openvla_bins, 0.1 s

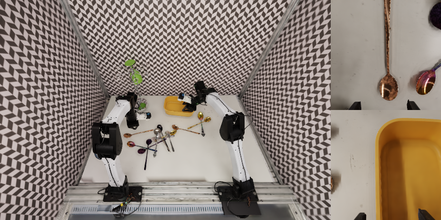R 132 -21 988, -61 33 72, 15 -84 52, 50. L -201 98 898, -1 59 81, 25 78 -57, 42. Camera 871, -1 -63 -78

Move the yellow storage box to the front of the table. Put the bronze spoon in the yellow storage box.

128 128 128 128 128 128 134 128 128 128 128 128 128 114
